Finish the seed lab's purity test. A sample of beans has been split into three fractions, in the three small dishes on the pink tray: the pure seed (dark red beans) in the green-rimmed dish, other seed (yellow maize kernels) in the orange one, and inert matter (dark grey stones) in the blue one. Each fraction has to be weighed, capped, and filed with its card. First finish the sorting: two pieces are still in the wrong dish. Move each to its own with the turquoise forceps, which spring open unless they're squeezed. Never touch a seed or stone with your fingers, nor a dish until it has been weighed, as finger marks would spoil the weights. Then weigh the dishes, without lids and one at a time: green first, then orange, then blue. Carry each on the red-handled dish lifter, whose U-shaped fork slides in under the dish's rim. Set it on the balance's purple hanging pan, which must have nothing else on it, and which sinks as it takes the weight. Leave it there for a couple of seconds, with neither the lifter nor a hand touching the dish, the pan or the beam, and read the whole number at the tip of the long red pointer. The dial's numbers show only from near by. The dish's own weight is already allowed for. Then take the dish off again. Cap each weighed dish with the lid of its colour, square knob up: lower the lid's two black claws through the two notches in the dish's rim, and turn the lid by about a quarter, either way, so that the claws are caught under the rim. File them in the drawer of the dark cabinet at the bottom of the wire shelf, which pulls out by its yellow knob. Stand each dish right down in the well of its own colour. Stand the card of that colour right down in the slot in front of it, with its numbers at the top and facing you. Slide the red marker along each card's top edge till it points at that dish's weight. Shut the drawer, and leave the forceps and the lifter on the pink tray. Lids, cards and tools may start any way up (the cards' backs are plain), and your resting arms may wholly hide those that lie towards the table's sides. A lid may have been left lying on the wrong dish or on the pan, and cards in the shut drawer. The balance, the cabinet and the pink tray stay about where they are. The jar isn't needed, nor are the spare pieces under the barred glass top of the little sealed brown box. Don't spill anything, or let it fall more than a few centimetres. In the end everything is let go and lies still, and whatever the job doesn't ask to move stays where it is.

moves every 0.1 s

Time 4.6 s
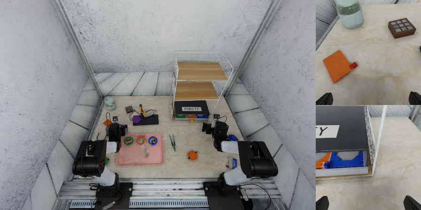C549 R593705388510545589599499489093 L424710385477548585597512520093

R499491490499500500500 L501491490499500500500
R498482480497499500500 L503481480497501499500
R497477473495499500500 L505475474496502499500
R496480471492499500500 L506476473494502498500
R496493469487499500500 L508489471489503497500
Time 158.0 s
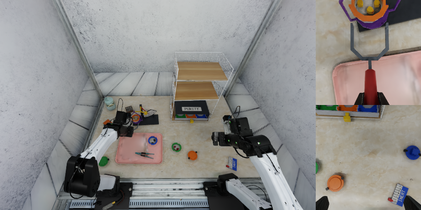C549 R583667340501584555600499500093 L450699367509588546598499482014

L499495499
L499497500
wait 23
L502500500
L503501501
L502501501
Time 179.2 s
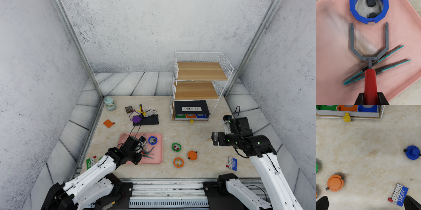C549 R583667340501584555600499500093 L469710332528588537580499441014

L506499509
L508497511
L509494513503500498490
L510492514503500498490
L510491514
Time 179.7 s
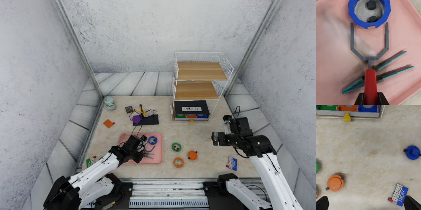C549 R583667340501584555600499500093 L470712335528589537580499441014

L511491516
L512491518
L510491514
L509491513
L509491512
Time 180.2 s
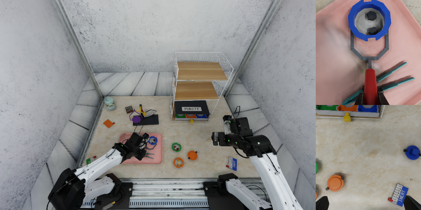C549 R583667340501584555600499500093 L473712339528589537580499441014

L510491514
L508491512
L507491511
L508491511
L509491512
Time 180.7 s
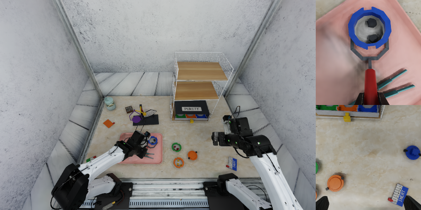C549 R583667340501584555600499500093 L475712341528589537580499441014

L509491512
L507491510
L505491508
L504491507
L504491506
L504491506
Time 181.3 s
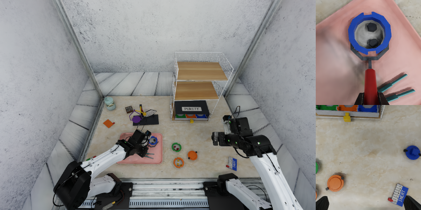C549 R583667340501584555600499500093 L476711343528589537580499441014

L504491506
L504493505
L502496502
hold
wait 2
L499495500
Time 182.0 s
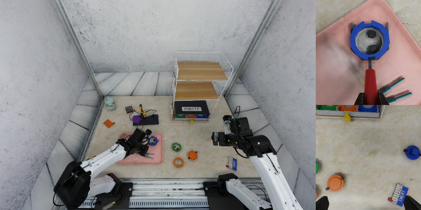C549 R583667340501584555600499500093 L477709344529588539580500441014

L499490500
L500485500
L499483499
L499481498
L498479497
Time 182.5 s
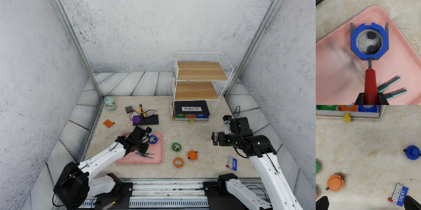C549 R583667340501584555600499500093 L478704345529588538580500441014

L498484497
L498491497
L497497496
L498498497
L499498499
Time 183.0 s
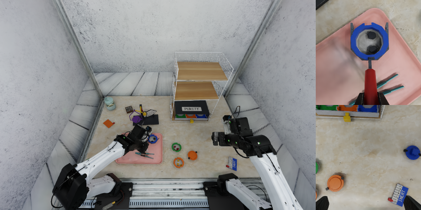C549 R583667340501584555600499500093 L477702345528588538580500441014

L499497499
L500497500
L500498500
hold
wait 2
L488488503500495500490
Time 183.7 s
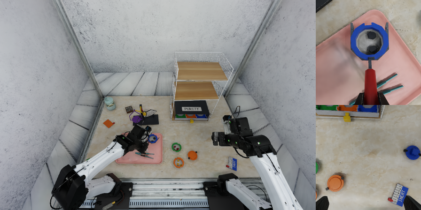C549 R583667340501584555600499500093 L477701344529588538581500441014

L475476506500491500490
L464472510500485500490
L460475511500482500490
L464488506498484501490
L463493505497484501490
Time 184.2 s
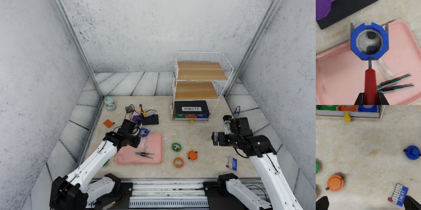C549 R583667340501584555600499500093 L464691349522587545591499458014

L465493507497484501490
L468490510499484500490
L479491508499489500490
L485495510499492501490
L489498512499494501490
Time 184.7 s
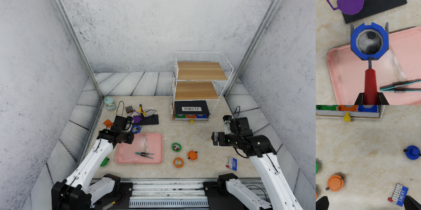C549 R583667340501584555600499500093 L454688353514587547596499473014

L490499514499494501490
L491499513499495501490
L492498513500495501490
L493498512500496501490
L493499512500496501490
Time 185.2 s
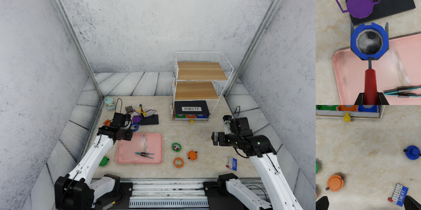C549 R583667340501584555600499500093 L452688356512588546597499477014

L493499512500496500490
L494498512500496500490
L496498510501497500490
L498499507
L498500505
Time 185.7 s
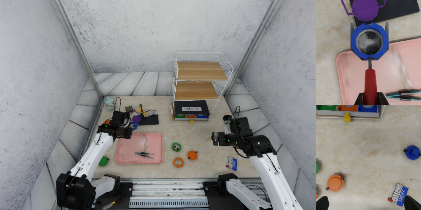C549 R583667340501584555600499500093 L450687358511588547598499480014

L498500505
L499500505
L499500505
L499500505
L499500504
L499500503
L499499502
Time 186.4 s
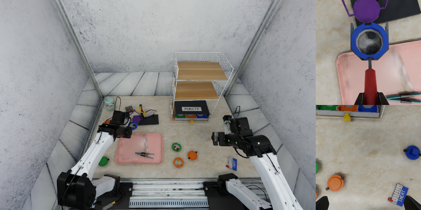C549 R583667340501584555600499500093 L450688359510588547598499481014

hold
hold
hold
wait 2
L501501506
L502501513
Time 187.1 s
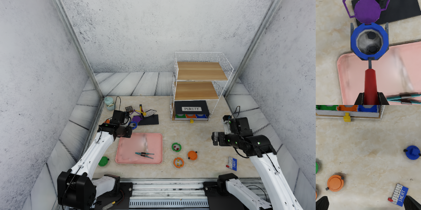C549 R583667340501584555600499500093 L450687361510588547598499481014

L503501519
L504500521
L503499515
L503499513
L502500511
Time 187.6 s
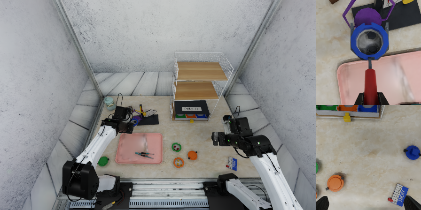C549 R583667340501584555600499500093 L451688367510588547598499482014

L502501512
L502501509
L501501508
L501500508
L500501509
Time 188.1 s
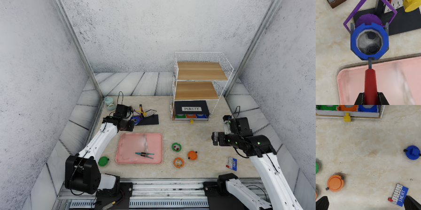C549 R583667340501584555600499500093 L452688371509588547598499482014

L500501509
L500501506
L501500503
hold
L502500500
hold
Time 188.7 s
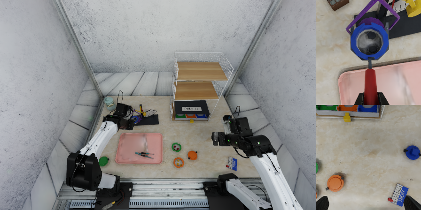C549 R583667340501584555600499500093 L451689373509588547599499483014

hold
L503500504
L504500508
L505501512
L505501512
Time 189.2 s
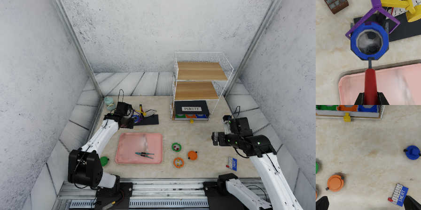C549 R583667340501584555600499500093 L452689376509588547598499482014

L504501508
L504502506
L504503505
L504504507
L503503505
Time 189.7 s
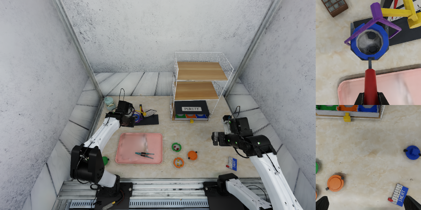C549 R583667340501584555600499500093 L452690379509588547598499482014

L503504504
L503506502
L503506502
L502506500
L502506498
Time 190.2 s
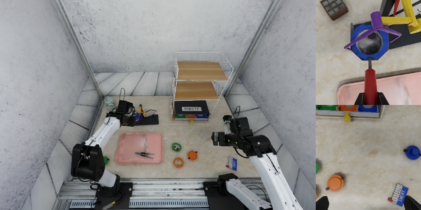C549 R583667340501584555600499500093 L452690380509587548598499482014

L502506497
L502506497
L502506496
L501506496
L501506496
L501506496
L501504497
L500502498
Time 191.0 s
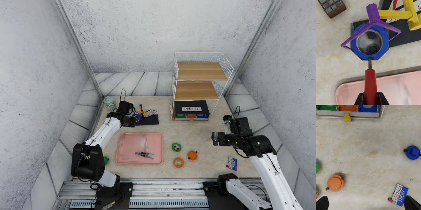C549 R583667340501584555600499500093 L453691380509587548598499482014

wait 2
L499504500
L499508500
L499512500
L498513501
L498512503
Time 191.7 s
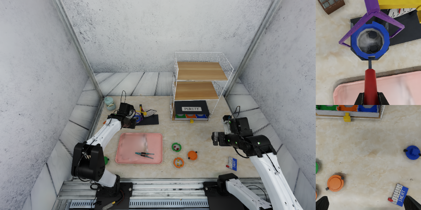C549 R583667340501584555600499500093 L453695379509588547598499482014

L498510503
L498508503
L498508502
L497509502
L498510502
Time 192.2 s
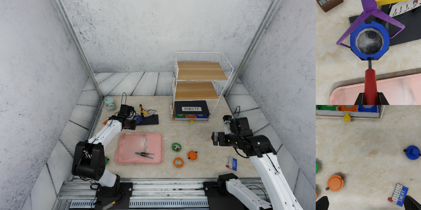C549 R583667340501584555600499500093 L453699379509588547598499482014

L498507502
L498503502
L498500501
L498500501
L498500500
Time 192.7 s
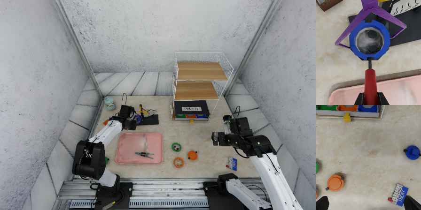C549 R583667340501584555600499500093 L453700380509588547598499482014

L498500500
L498500500
hold
hold
hold
hold
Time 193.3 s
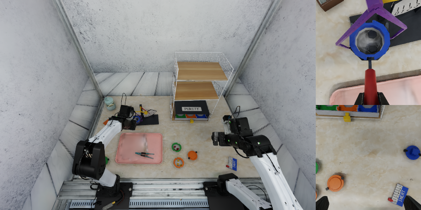C549 R583667340501584555600499500093 L453700380510588547598499482014

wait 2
L500501500
hold
L499502493
L498503487
L497501481
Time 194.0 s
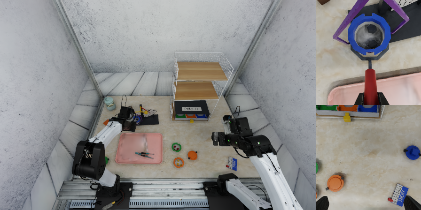C549 R583667340501584555600499500093 L452703377509589545598499482014

L497493481
L498488482
L498489481
L497493480
L498495481
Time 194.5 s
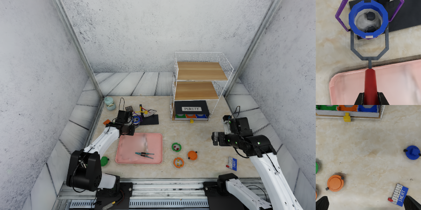C549 R583667340501584555600499500093 L451701370510587547598499482014

L498495484
L499495489
L499495490
L499496489
L499496487
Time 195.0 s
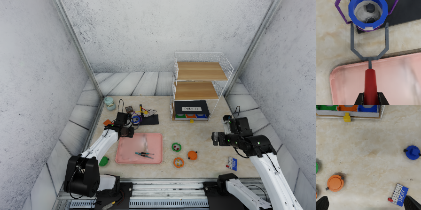C549 R583667340501584555600499500093 L450700367510588547598499482014

L499495487
L500495489
L500496492
L500497495
L500497496
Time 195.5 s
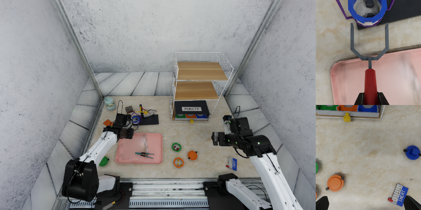C549 R583667340501584555600499500093 L450700365510588547598499482014

L500497496
L499497497
L499498498
hold
hold
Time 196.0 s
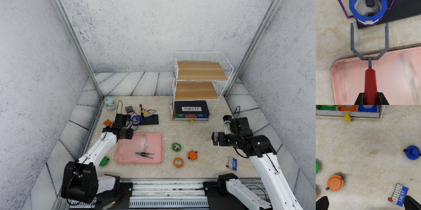C549 R583667340501584555600499500093 L450699364510588547598499482014

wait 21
L501499504
L501498507
L501498509
L501498512
L501497515
L501495518
L501494516
